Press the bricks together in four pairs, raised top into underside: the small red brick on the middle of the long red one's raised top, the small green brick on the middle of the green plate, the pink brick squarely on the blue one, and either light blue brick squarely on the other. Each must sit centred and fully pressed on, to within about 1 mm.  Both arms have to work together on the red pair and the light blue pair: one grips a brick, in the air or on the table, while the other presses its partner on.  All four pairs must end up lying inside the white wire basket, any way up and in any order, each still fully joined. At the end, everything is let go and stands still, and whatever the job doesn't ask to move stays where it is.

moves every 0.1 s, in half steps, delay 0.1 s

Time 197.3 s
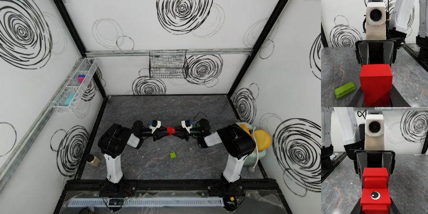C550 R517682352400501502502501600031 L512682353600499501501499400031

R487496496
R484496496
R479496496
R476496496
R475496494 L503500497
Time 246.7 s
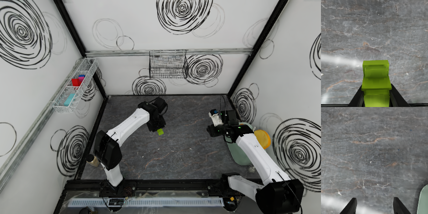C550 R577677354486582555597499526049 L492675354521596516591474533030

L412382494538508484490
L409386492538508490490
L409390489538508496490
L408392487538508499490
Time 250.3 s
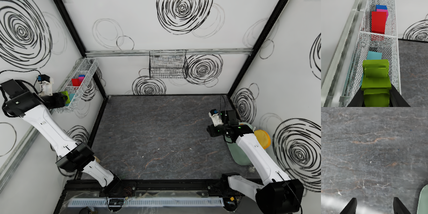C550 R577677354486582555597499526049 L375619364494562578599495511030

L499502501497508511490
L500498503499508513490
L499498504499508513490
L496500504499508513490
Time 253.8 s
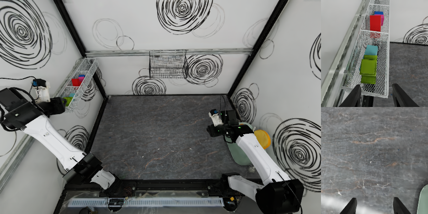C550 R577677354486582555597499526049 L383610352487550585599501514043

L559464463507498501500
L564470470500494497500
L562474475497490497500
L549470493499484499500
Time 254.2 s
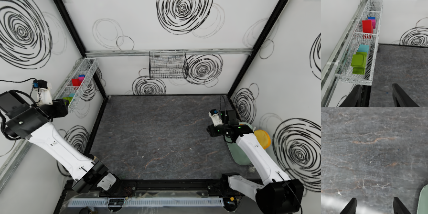C550 R577677354486582555597499526049 L392607347487550586599500515043

L533468507501478501500
L518466518503474503500
L501468518504472501500
L492464514507472504500
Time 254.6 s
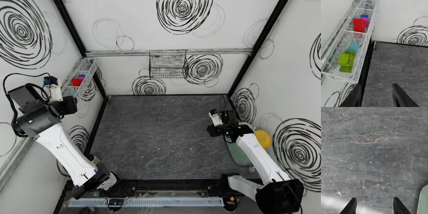C550 R577677354486582555597499526049 L399605349483553583598500520043

L486464514510476504500
L486468517510478504500
L486468520513480504500
L489466523514482506500
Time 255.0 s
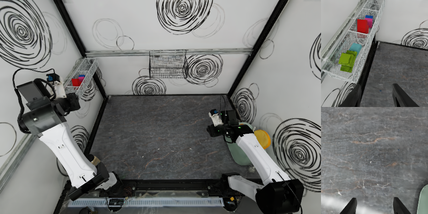C550 R577677354486582555597499526049 L400604351476553581596500529043

L489466520516484504500
L489470514513488504500
L486474508511490503500
L487476507511492503500
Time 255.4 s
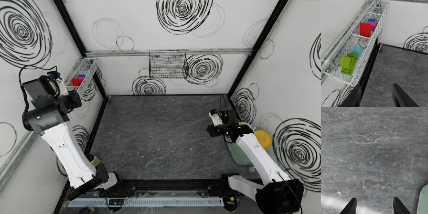C550 R577677354486582555597499526049 L400603352471552581594500533043

L490474507510494504500
L492476508510496504500
L494478506508498503500
L497482506508500503500
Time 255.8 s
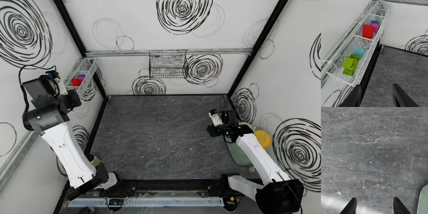C550 R577677354486582555597499526049 L399602353469549581594500535043

L499486504
L500492503
hold
hold
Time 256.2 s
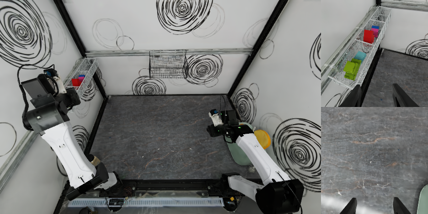C550 R577677354486582555597499526049 L398600354468547583593500536043

hold
hold
hold
hold
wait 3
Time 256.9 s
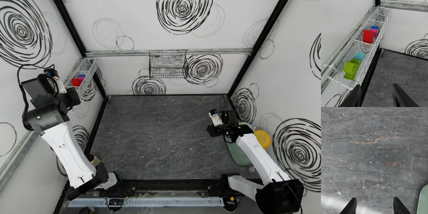C550 R577677354486582555597499526049 L399600354469547583594500535043

hold
hold
hold
hold
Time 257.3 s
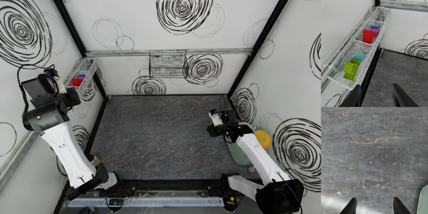C550 R577677354486582555597499526049 L399600354469547583594500535043

hold
hold
hold
hold
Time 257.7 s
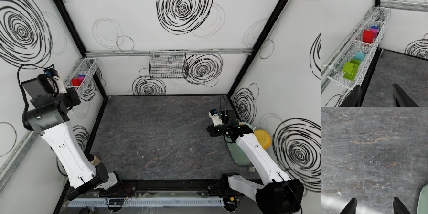C550 R577677354486582555597499526049 L399600354469547583594500535043

hold
hold
hold
hold
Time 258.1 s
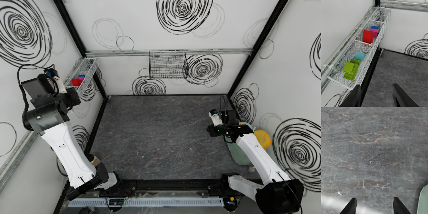C550 R577677354486582555597499526049 L399600354469547583594500535043

done
